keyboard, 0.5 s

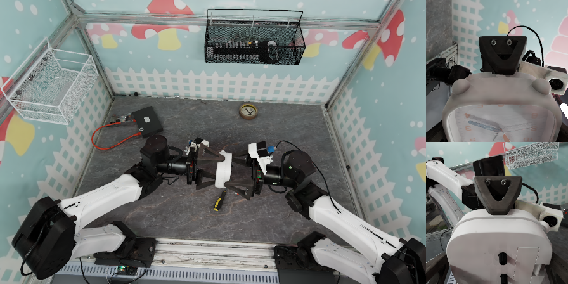R 65 589 306, -99 0 12, 12 22 97, 94. L 29 593 311, 99 2 -11, 4 -98 21, 92. Camera 875, 2 82 57, 100 -2 0

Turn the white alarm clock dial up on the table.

R> d54 f2 w9 e5 L> a3 f19 s2 k2 q2 j5 x40
